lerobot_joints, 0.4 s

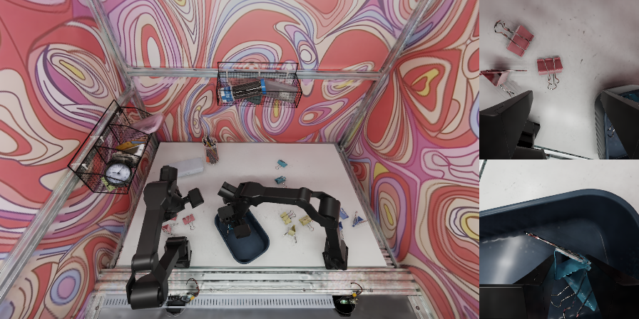R joints 67 115 87 -47 -13 -42, 132 111 55, -12 32 -94, 94 35 0, 26. L joints 5 50 52 -79 7 -22, 146 296 145, 23 -10 -97, 41 -89 19, 70. Camera -206 81 883, 64 0 -76, 1 -100 1
{"right_j1.pos": 67.1, "right_j2.pos": 115.0, "right_j3.pos": 86.7, "right_j4.pos": -47.2, "right_j5.pos": -13.4, "right_j6.pos": -41.7, "right_grip.pos": 30, "left_j1.pos": 4.8, "left_j2.pos": 50.0, "left_j3.pos": 51.9, "left_j4.pos": -79.2, "left_j5.pos": 6.6, "left_j6.pos": -21.5, "left_grip.pos": 82}

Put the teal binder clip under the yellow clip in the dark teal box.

{"right_j1.pos": 67.2, "right_j2.pos": 115.5, "right_j3.pos": 84.9, "right_j4.pos": -44.7, "right_j5.pos": -13.3, "right_j6.pos": -41.3, "right_grip.pos": 58, "left_j1.pos": 4.8, "left_j2.pos": 50.0, "left_j3.pos": 51.9, "left_j4.pos": -79.2, "left_j5.pos": 6.6, "left_j6.pos": -21.5, "left_grip.pos": 81}
